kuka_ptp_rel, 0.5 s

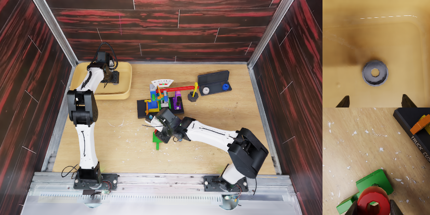R joints 52 92 57 -24 -4 -7, 224 11 87, 26 45 -86, 87 -49 0, 36. L joints -2 135 115 -44 1 1, 564 293 65, 44 -2 -90, -4 -100 0, 60. Camera -137 -15 981, 49 2 -87, 2 -100 -1

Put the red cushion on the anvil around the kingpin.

R: PTP_REL {A1 0.08, A2 1.25, A3 -1.86, A4 3.18, A5 0.02, A6 0.06}
R: GRIP(0.0)
L: PTP_REL {A1 0.02, A2 0.12, A3 0.04, A4 0.03, A5 0.13, A6 0.06}
